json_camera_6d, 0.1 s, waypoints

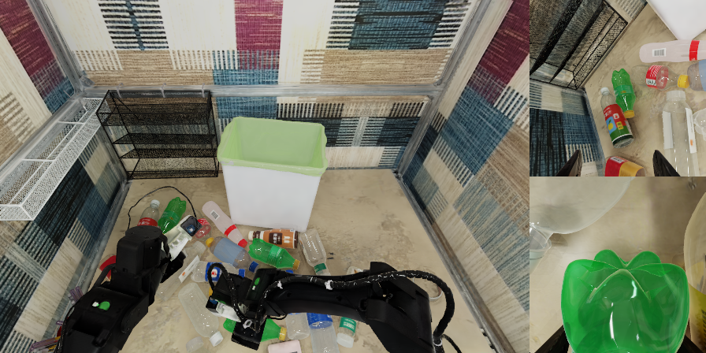R -40 389 708, -15 67 72, 26 -68 69, 75. L -234 147 633, -12 -24 96, 63 73 26, 54. Camera 804, 1 -70 -71
{"right": {"position": [-0.040, 0.389, 0.708], "rotation": [-0.954, -0.293, 0.068, 0.258, -0.681, 0.685], "gripper": 0.075}, "left": {"position": [-0.234, 0.147, 0.633], "rotation": [0.765, -0.641, -0.068, 0.634, 0.729, 0.260], "gripper": 0.054}}

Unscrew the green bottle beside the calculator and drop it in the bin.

{"right": {"position": [-0.040, 0.389, 0.708], "rotation": [-0.954, -0.293, 0.070, 0.260, -0.684, 0.682], "gripper": 0.035}, "left": {"position": [-0.234, 0.146, 0.633], "rotation": [0.763, -0.643, -0.069, 0.636, 0.726, 0.260], "gripper": 0.054}}
